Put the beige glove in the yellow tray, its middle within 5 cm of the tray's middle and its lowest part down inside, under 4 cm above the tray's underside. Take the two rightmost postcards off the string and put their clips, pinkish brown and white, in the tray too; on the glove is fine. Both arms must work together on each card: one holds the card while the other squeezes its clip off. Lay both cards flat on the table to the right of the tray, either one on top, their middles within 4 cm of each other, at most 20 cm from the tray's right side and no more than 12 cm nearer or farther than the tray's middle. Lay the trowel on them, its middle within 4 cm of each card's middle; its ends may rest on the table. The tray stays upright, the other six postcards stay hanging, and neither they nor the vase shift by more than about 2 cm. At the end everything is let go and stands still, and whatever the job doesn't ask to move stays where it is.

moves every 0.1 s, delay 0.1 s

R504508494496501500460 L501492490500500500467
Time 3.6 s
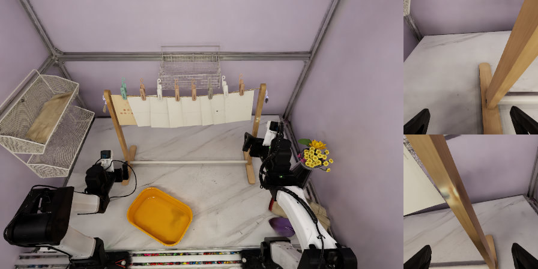C551 R558654379490527596597522504093 L406699375493540591600506505093

R508515488492502500460 L502484480500500500467
R514530477484504499461 L504472469501501500482
R519541468478505499481 L504466465
R522553460472506498490 L510468464499504499500
R524562455467507498500 L516473465495506498500
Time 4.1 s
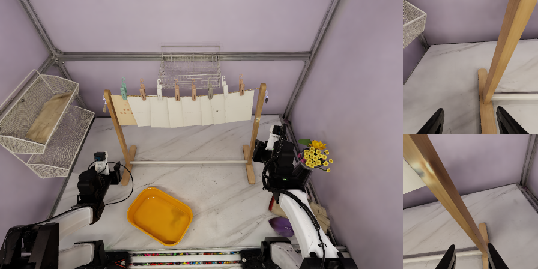C551 R565664370497545589597522492036 L407681364494531595600507504060

R524567451464507498500 L527475471494512497500
R524568449463506498500 L536471479494516496500
R524567447463506498500 L543462489497520495500
R523566446463506498500 L547457494499523495500
R521565447463505498500 L549455497501525495500
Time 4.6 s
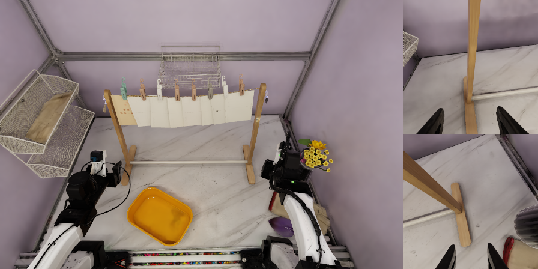C551 R575686354506577563596514475036 L421665358515529594599503483060

R521562448464505498500 L550451499503525494500
R517550455471504498500 L551447499505526494500
R514539462477502498500 L552445500506526494500
R509526472483501498500 L550445499506525494500
R507519479487500499500 L549444498507525494500
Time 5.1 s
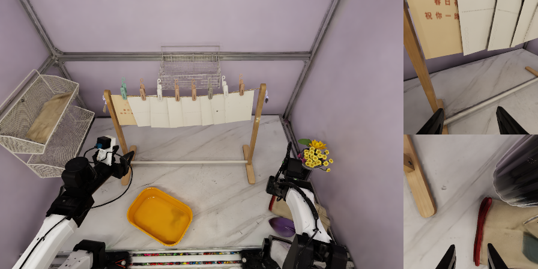C551 R581701342510592538594504467036 L437648360542523588590500457060

R503513485491500499500 L542450497506522495500
R502509488493500499500 L536456496506519495500
R500507490495499499500 L527466495505514496500
R500506490495499500500 L520474495503511497500
R499506491495499500500 L512481496503507498500
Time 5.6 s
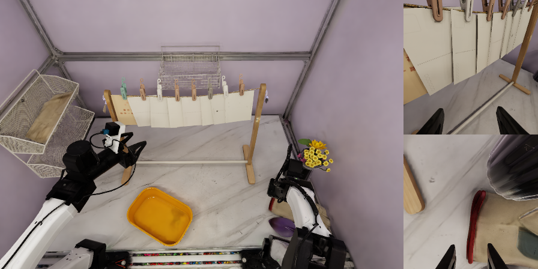C551 R582703341511593535594502466036 L450636361560517578579499439060

R499506491495500500500 L507484497502505498500
R499505492496500500500 L505488497502503498500
R500504494 L504488497502503498500
R500502497 L504488497502502498500
L503488497502502498500
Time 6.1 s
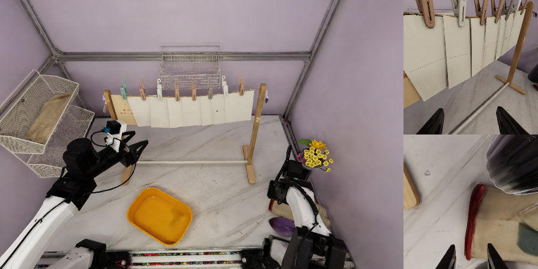C551 R582704339510595531594501467036 L451635360562516576578499437060

L503489498
L502492499
L501496499
hold
hold
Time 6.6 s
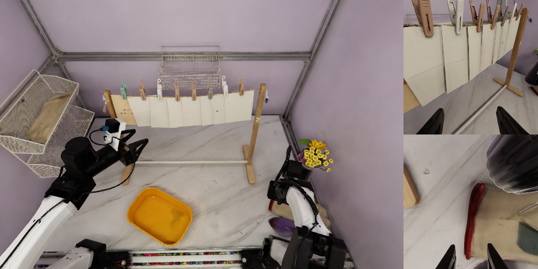C551 R582704339510595531594500467036 L452632360564514576577498436060

hold
R503509508
R505517514
R507521518
R507517520503501499500
R506507517505501499500
R505505514505501499500
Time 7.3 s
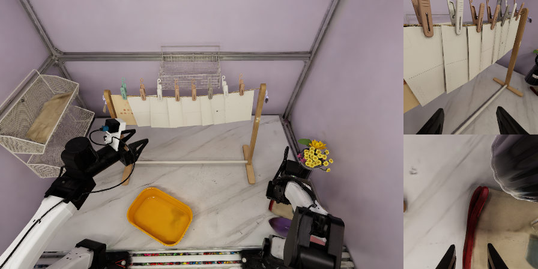C551 R583712342509596527594500467036 L452632360564514576577498436060

R503506510505500499500
R502510507503500499500
R501510505
R502508506503501500500
R502507507503501500500
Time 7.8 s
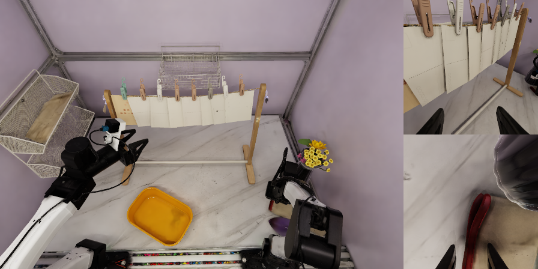C551 R584716343510595528594500467036 L452632360564514576577498436060

R502507507503501500500
R501506506
R501504504503500500464
R500503503502500500464
R499503502501500501484
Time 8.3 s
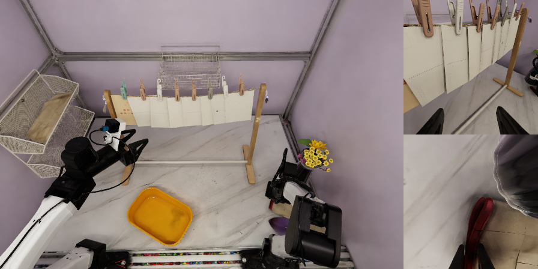C551 R584717344511595530594500466010 L452632360564514576577498436060

R499502502501500500491
R499502502501500500491
R499502501501500500491
hold
hold
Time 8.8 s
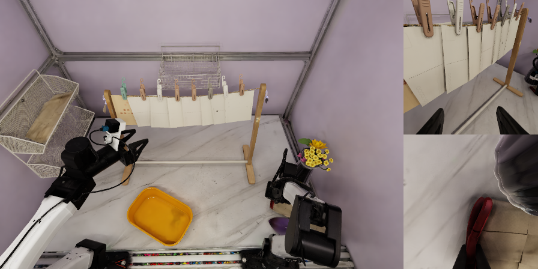C551 R584717344511595530594500466010 L452632360564514576577498436060

hold
hold
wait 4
R493490503501502503491
R487478507501504506491
R479461511502507509491
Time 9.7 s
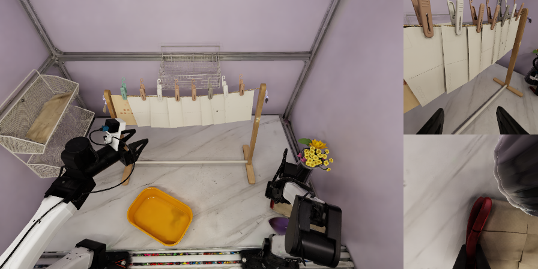C551 R583716345510595529593501464010 L452632360564514576577498436060

R473447515503508512491
R469438516506509515491
R468437513506508518491
R467440507505507520491
R466442502504505522491
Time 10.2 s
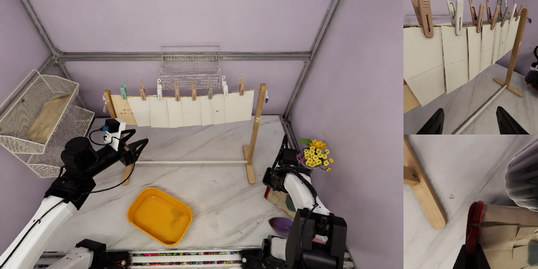C551 R575695352498593537588519457010 L452632360564514576577498436060

R465441500504503523491
R465439500506501524491
R465439498507499526491
R465440496508498527491
R466442494507497527491
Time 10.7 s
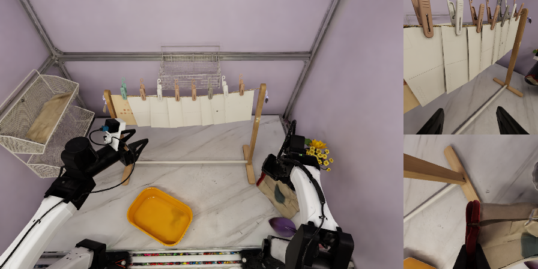C551 R566677354477587544580543458010 L452632360564514576577498436060

R466443493508496528491
R464444489508495528491
R461445485508494528491
R454450476506494524491
R449454469505494521491
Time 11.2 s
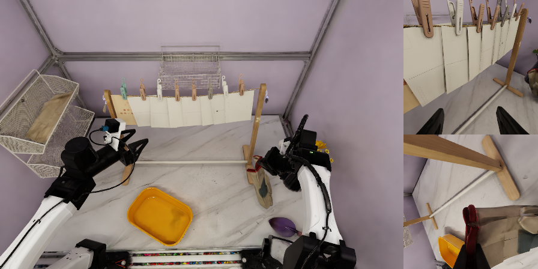C551 R554660351450572549564568464009 L452632360564514576577498436060

R444463459501495514491
R441473453498495510491
R443485449494497505491
R450495450491501501491
R458499455491505499491
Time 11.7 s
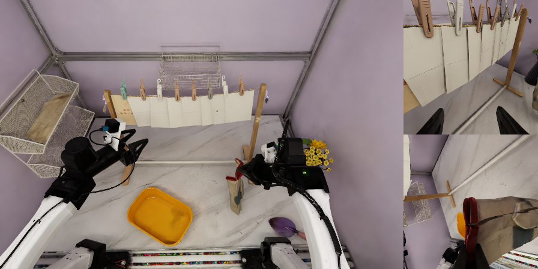C551 R531652334439567541562573473009 L452632360564514576577498436060

R464500461492508498491
R467499468494510498491
R466496473495511498491
R462494477497511500491
R457490480499512502491
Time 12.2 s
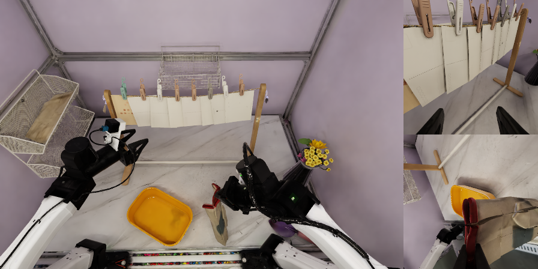C551 R511656312441576527570565469009 L452632360564514576577498436060

R451486489502511507491
R446482494504510511491
R448480504507509515491
R449476508508507518491
R451475513509505520491
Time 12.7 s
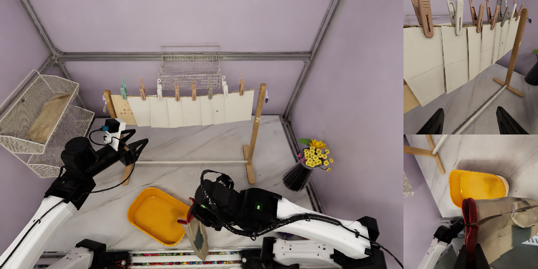C551 R493658307440575529568566468009 L452632360564514576577498436060

R452479514508503519491
R447486516508501516491
R441490517507499514491
R438496520505499509491
R437498521503498505491
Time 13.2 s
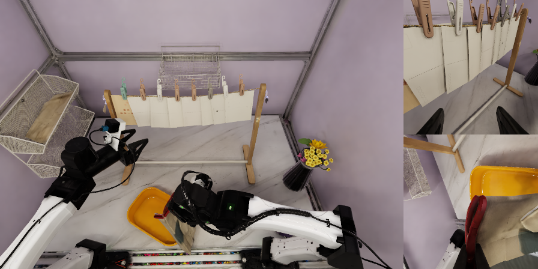C551 R474663312434568533561573470009 L452632360564514576577498436060

R440499523501500501491
R444502524499501497491
R455514522499503493491
R465525520499505489491
R478537515499507486491
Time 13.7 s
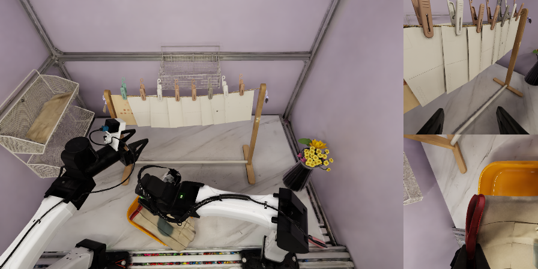C551 R451675321444577531569564466009 L452632360564514576577498436060

R484541514500509485491
R490542512502510486491
R493540511503510487491
R496538507504508490491
R496536505505507492492
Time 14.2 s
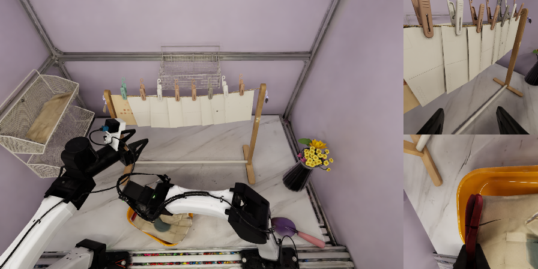C551 R447695325461586534576551459009 L452632360564514576577498436060

R497535504505505493491
R498538504505505493492
R493533506506504495492
R487526508506504498492
R481515510506503501492
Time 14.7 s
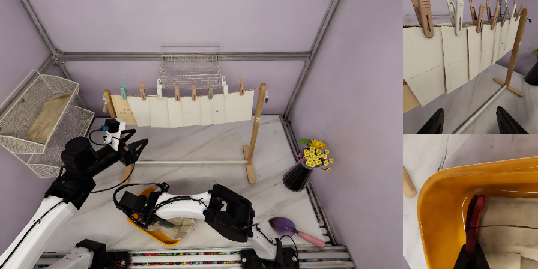C551 R447711326471588538578545457009 L452632360564514576577498436060

R477505513507503503492
R480497510506502504492
R486495507504501503492
R491495503503501502492
R493495503503501501492
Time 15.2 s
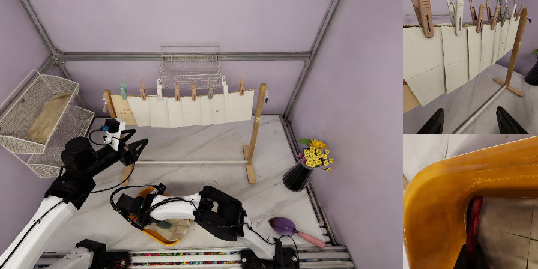C551 R442713328470586542577547458009 L452632360564514576577498436060

R493495503503501501492
R493496502503501501492
R495496501
R498498500
R499498500
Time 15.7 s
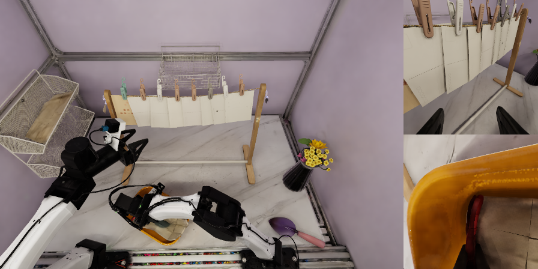C551 R441713329470585544577549458009 L452632360564514576577498436060

hold
hold
hold
hold
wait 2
R500499499499500500518
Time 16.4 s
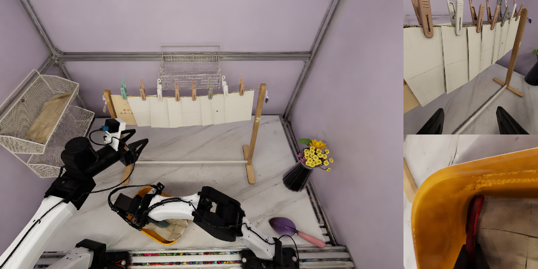C551 R441712329470584544576549458010 L452632360564514576577498436060

R500498499499500500518
R502492498499499502514
R505487497498498503500
R511471493496495508500
R516453490495492513500
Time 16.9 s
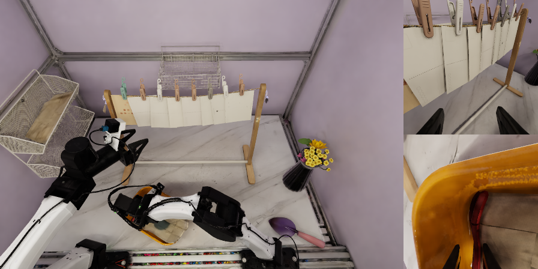C551 R443712327469585542577549458025 L452632360564514576577498436060

R522430491495489518500
R521415493497487523500
R533421502502487519540
R543435505506487514540
R552451509511487507523 L510502502502502498500
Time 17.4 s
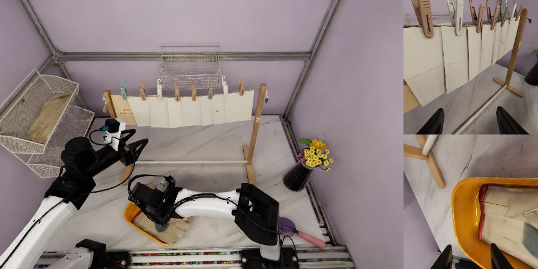C551 R454687326448577537569563465065 L452632360564514576577498436060

R557459512515488503500 L520505504504504495500
R560461515518488501500 L535508507507506492500
R561460516520488500500 L543508511509507488500
R561460516521488500500 L547503513512507486500
R562463515521488499500 L546496514514507483500
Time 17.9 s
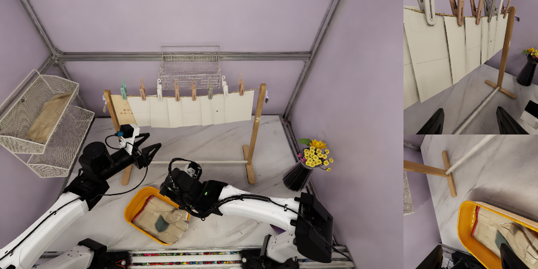C551 R478672333443568547570569484066 L466640361572508569569496428060

R563466513521487497500 L546489513516507481500
R563469512521487496500 L546486512518507480500
R562470510521486496500 L548486510518508479500
R561472507520485495500 L549487509519508479500
R557472506520484495500 L551484510519509478500
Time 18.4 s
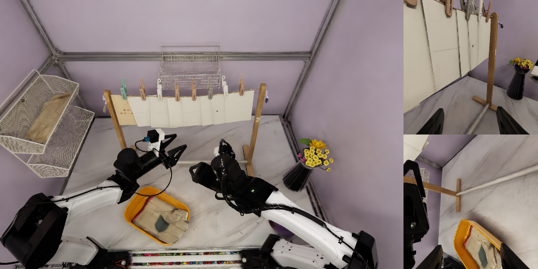C551 R509656344442553562572569508066 L491649367581486557557494418060

R554472505521483495500 L553478511521509476500
R548469505522481495500 L551476512519508477500
R542463505523479495500 L549480513516507480500
R533452507526477496500 L543483516512504485500
R527441510529475497500 L540487520507502490500
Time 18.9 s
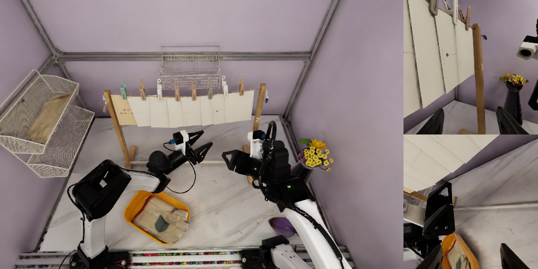C551 R532646353442544568575562524066 L512647373581460544547499412060

R520437513532475497500 L531494519503500494500
R516436515533475496500 L526501518
R509432516535476496500 L517508514
R506426519537477496500 L511512512496499502500
R505423520538479496500 L507514510496499503500
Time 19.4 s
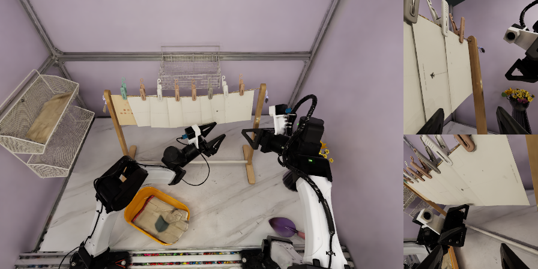C551 R543625366430525567569547555066 L520642376578452541546500411060

R506423521538481496500 L506513509496499503500
R506429518536483496500 L506512508497499503500
R505435514533485496500 L506512508497500503500
R503448506526488496500 L505511507497500502500
R502458500521490496500 L503509505497500502500
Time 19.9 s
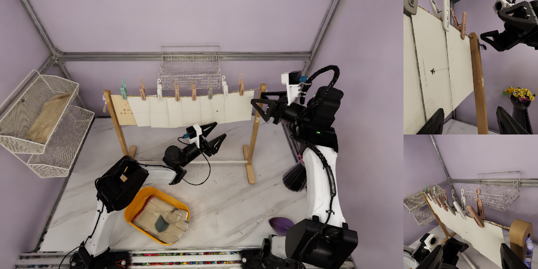C551 R548602379421503561560521577066 L521644378578454542547499412060

R500471492515493497500 L501505502
R499481489510495497500
R499489488506496498500
R500492490504497498500 L499498500
R500493491504498498500 L499498499
